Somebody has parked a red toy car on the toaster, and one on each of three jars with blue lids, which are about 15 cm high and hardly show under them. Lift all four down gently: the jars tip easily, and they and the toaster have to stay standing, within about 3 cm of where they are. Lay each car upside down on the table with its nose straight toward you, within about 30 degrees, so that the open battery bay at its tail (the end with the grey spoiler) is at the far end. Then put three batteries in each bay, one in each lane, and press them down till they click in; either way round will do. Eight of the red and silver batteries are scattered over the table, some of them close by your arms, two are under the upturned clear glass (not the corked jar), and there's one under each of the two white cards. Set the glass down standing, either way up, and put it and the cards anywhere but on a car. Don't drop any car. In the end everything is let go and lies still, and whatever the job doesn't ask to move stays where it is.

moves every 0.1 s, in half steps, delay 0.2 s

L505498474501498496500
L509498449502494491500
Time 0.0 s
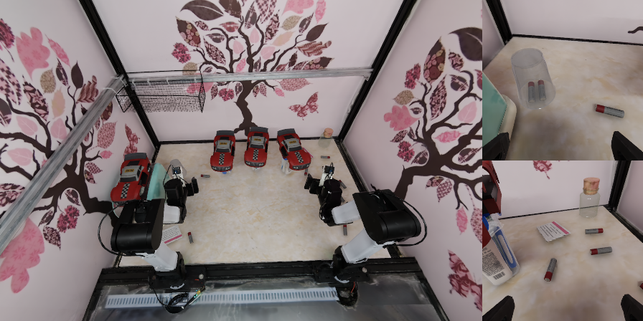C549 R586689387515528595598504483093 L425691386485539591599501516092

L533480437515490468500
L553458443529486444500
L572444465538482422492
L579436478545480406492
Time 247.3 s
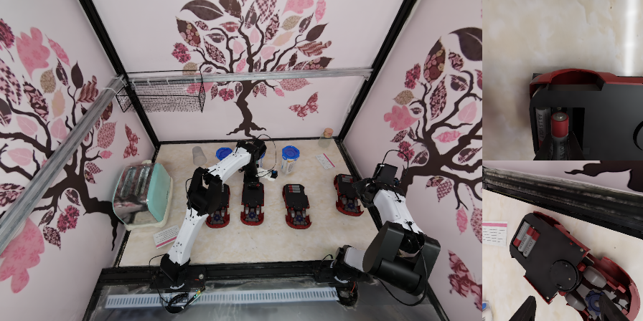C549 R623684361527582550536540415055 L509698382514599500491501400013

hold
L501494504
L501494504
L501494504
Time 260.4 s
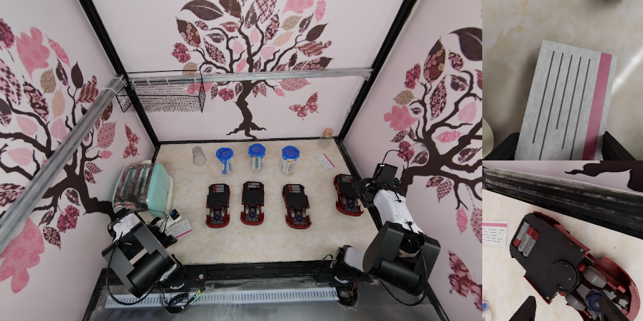C549 R623684361527582550536540415055 L422707325533590529567499426073

L506524527512494497490
L500520520508496498490
L496510517508496500490
L497506515506498501490
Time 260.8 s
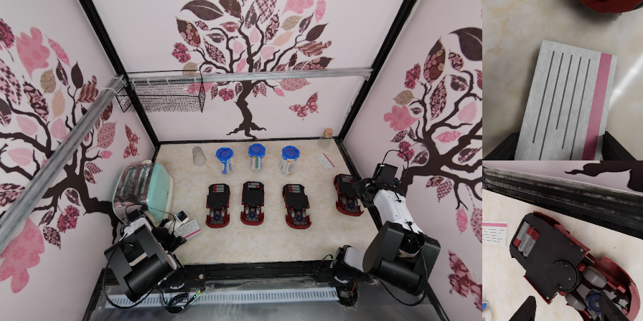C549 R623684361527582550536540415055 L428712327537587532567498426073

L499500513506498501490
L497498513
L498496511504498499514
L498496511504498499511
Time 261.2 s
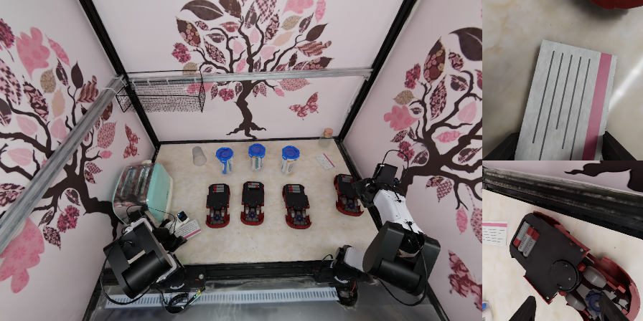C549 R623684361527582550536540415055 L428713328537587533568499426073

L498496509504498499508
L498496509
L499498506
L499498504
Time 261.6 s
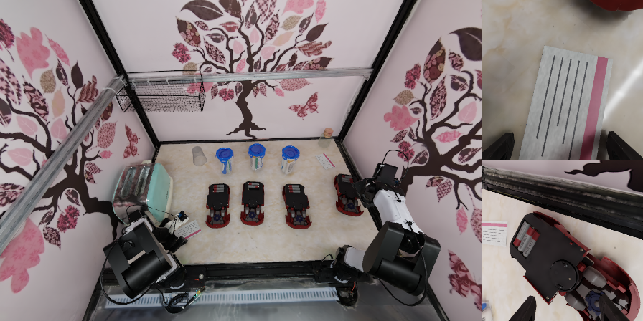C549 R623684361527582550536540415055 L428713328537587534568500427084

hold
hold
hold
hold
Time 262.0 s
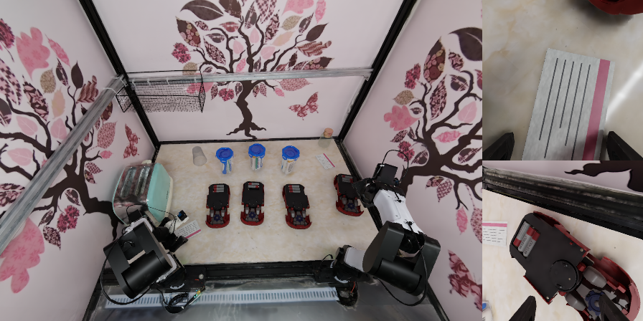C549 R623684361527582550536540415055 L428713329537586535569500427084

L503478495497496497500
L506456490494490491500
L493442489495464487484
L478440486498438484484
L469450478497416478474
L463458473496406474482
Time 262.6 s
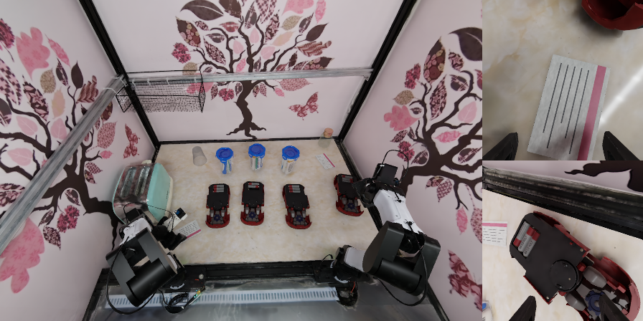C549 R623684361527582550536540415055 L427708329535585539574499433072

L463472471495400470480
L460484470497398468489
L460498468499398469488
L456506469500400471494
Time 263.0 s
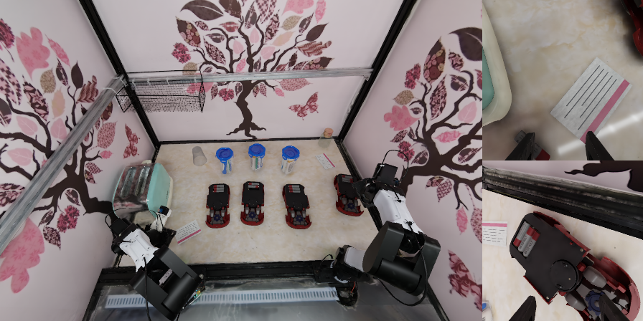C549 R623684361527582550536540415055 L419700326519582554597494475044

L459512472501412475495
L458514477500422482500
L465512481499442488500
L470512484499460494500
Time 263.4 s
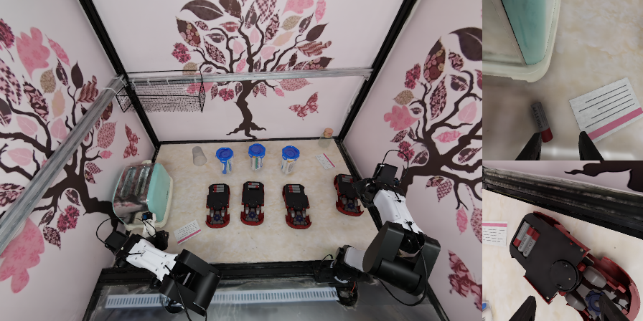C549 R623684361527582550536540415055 L413700322502580560596482522034

L477508487496474501500
L479506488497484503500
L483504489495490505500
L484504491495494507500
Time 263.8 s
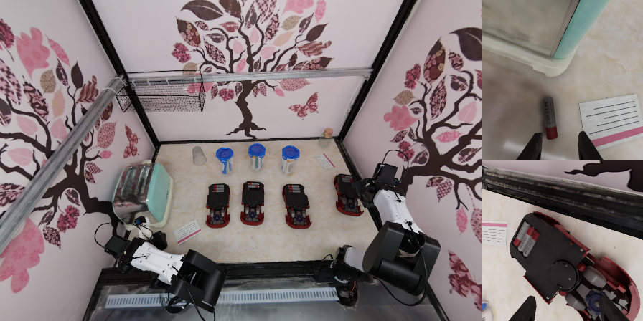C549 R623684361527582550536540415055 L411701321496579561589475539034

L486504493495494507500
L486504493495494507500
L488504492495496505500
L490504494
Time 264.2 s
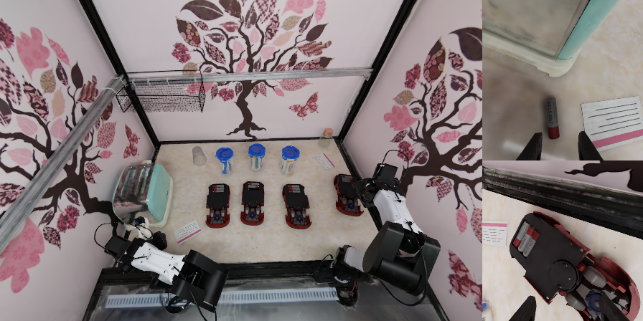C549 R623684361527582550536540415055 L410702320494579560588476541034

L493502495
L498502498
hold
hold
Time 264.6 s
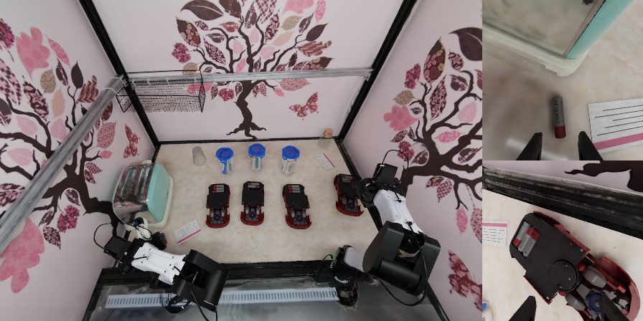C549 R623684361527582550536540415055 L409702320491580559588478543034

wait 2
L494514508500492500500
L485528516498482502500
L488538519498482500500
L486536522500486502500
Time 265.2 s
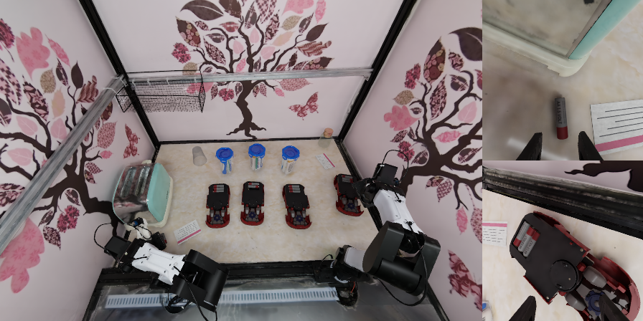C549 R623684361527582550536540415055 L409703320490581558587479544034

L487530517500490502500
L495528513500494500500
L494516510
L492504508
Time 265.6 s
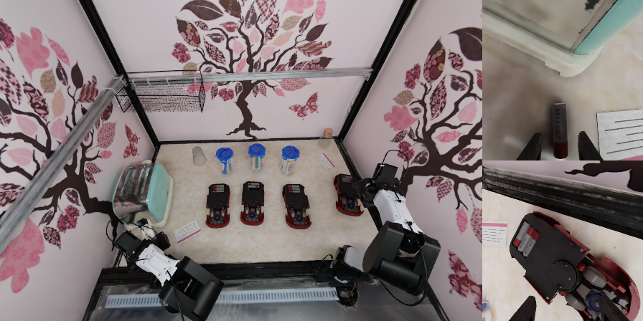C549 R623684361527582550536540415055 L410710322490582556585478547034

L491498506
L495498505
L497498503
L498500502
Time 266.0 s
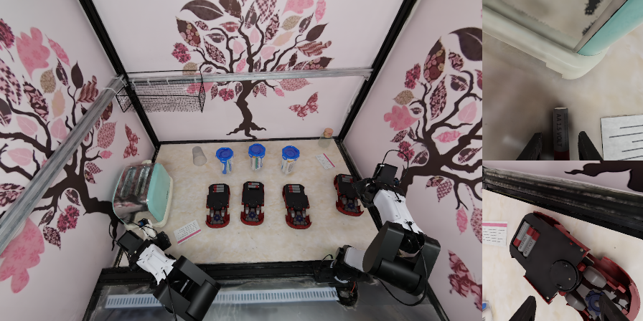C549 R623684361527582550536540415055 L409712323489582556585478549034

hold
hold
hold
hold
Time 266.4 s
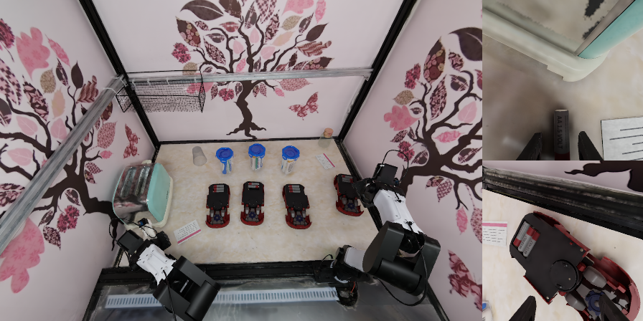C549 R623684361527582550536540415055 L409712323488582556584478549034

L502502500500500500492
L502506500500502500492
L502504500500502500489
L500502500500502500493
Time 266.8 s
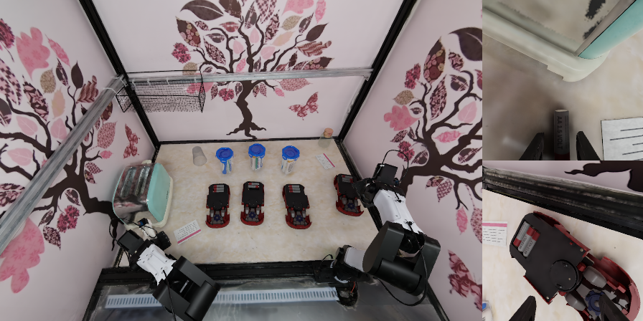C549 R623684361527582550536540415055 L409712323488582556584478549028

L500500500500500500477
L500500500500500500480
L500500500500500500488
L500500500500502502488
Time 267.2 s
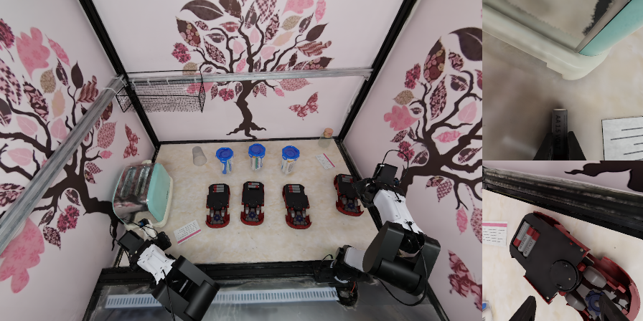C549 R623684361527582550536540415055 L409713323489582556584478549014

L500500500500502502488
L510478490500506498490
L520456479499512496490
L499418486512518510490
L472388502526524525490
L474390520532534532490
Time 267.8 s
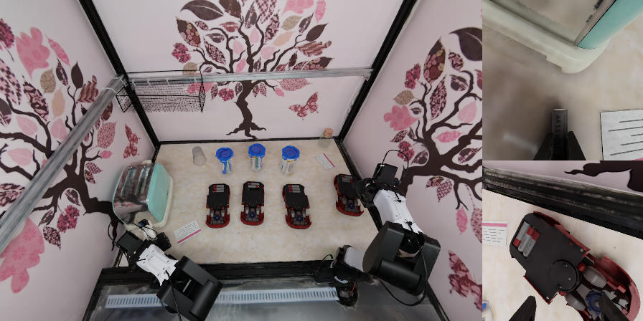C549 R623684361527582550536540415055 L409710321489582555585479548013

L487402534532544534490
L533422554525564527490
L565432570520580524490
L597444585511592520490
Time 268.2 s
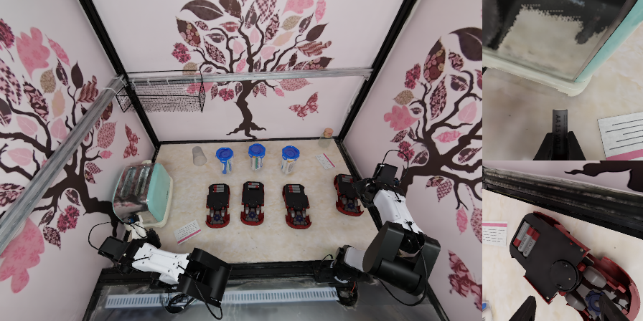C549 R623684361527582550536540415055 L404695322483573567593489536013

L614454587506596517490
L624464587501594514490
L619468584499590515490
L621472584495586515490
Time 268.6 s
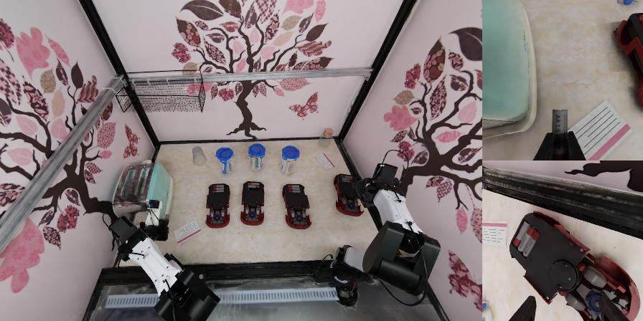C549 R623684361527582550536540415055 L420689335513569571599497485013

L621476584493584516490
L626480578491580516490
L627484574489576517490
L631486565487572517490
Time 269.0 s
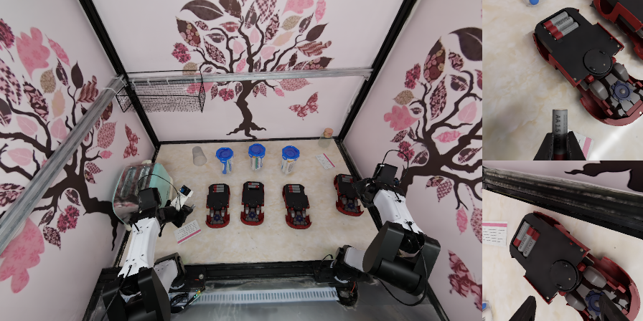C549 R623684361527582550536540415055 L443688346544576549577497436013

L632488560485570518490
L634496550481566517490
L634504542479564517490
L635506544483562514490
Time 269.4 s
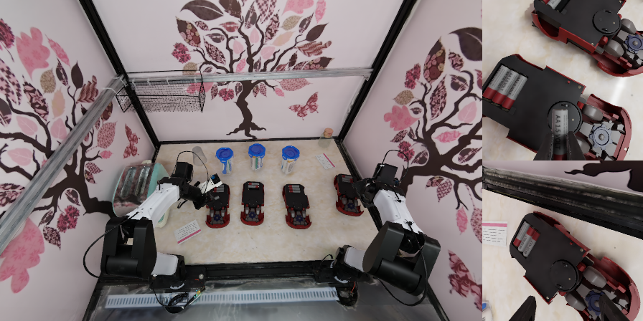C549 R623684361527582550536540415055 L467687358553582521544495410013

L634504548489560513490
L623506554501550504490
L611506557510542498490
L582512545513530493490
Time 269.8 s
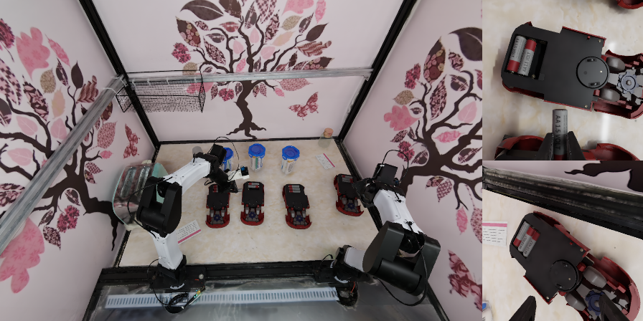C549 R623684361527582550536540415055 L492688370551586500512493401013

L563514541512524491490
L541522526508516492490
L529528520505512493490
L520530508501508494490
